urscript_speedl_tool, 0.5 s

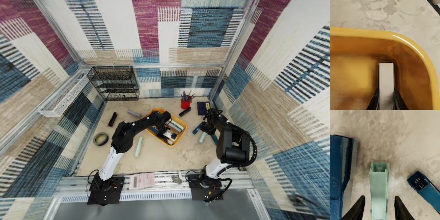R 319 751 377, 9 99 13, 82 0 -57, 43. L 7 753 310, 35 86 -37, -60 -10 -79, 19. Camera 794, -1 78 63, 100 1 0

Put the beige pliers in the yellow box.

speedl(in_tool([0.001, 0.000, -0.001, 0.00, 0.00, 0.00]), a=5) # right
rq_move(135) # right
speedl(in_tool([0.000, 0.000, 0.000, 0.00, -0.01, 0.00]), a=5) # left
rq_move(255) # left
